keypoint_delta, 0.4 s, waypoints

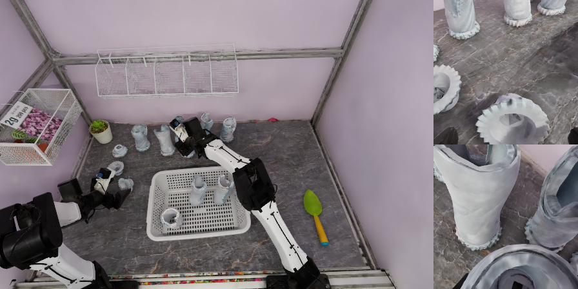R -159 788 670, -52 64 56, 66 -12 75, 55. L -397 815 466, 44 48 76, 86 3 -51, 88. Camera 876, -1 77 64, 100 1 0

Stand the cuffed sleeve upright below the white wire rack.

R500503500525493532471503470 L510522516502505495493509498
